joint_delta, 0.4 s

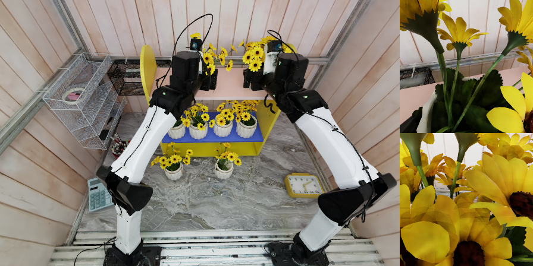R joints 20 102 117 -25 13 1, 517 -163 462, 97 11 -19, 11 -99 0, 94. L joints -31 117 138 -33 -16 -3, 518 47 466, 95 -25 -19, -26 -97 0, 93. Camera -50 61 802, 63 -1 -77, -2 -100 0

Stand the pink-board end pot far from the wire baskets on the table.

R500500500504500499501 L499497491505500501501
